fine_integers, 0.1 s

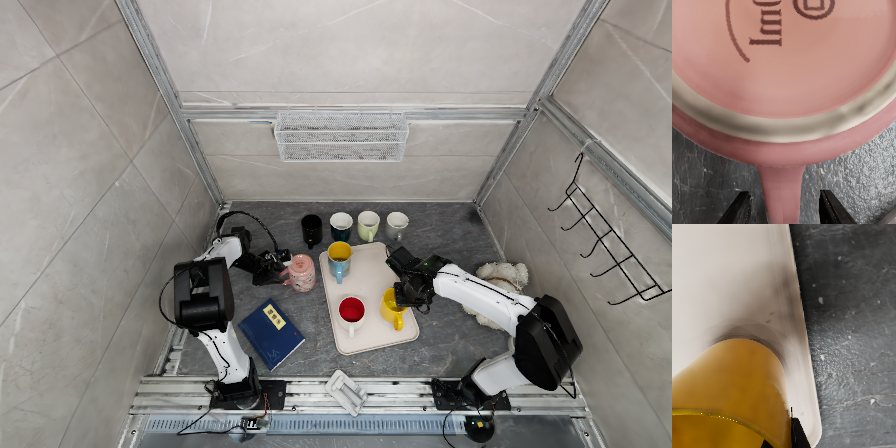R 241 -156 88, 17 -4 -98, 1 -100 4, 7. L 341 258 61, 8 -60 -80, -99 -14 1, 42. Camera -116 68 891, 64 0 -77, 0 -100 0
24131,-15631,8821,30884,162,2682,686,34089,25794,6124,19925,-17252,6598,4187

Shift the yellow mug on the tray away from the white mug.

24220,-15672,8602,30849,164,2688,0,34169,25776,6440,19938,-17278,6781,4244
